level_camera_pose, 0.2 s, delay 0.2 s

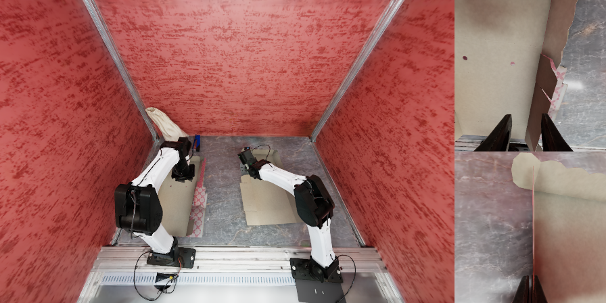R 130 745 493, 3 79 61, 99 -10 8, 2. L -196 676 368, 1 100 -1, 99 -1 11, 30. Camera 800, 1 77 63, 100 -1 0
R532686373503579561599490508002 L451669342501600499599499511030

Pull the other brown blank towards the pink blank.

R515688373498580560600497508000
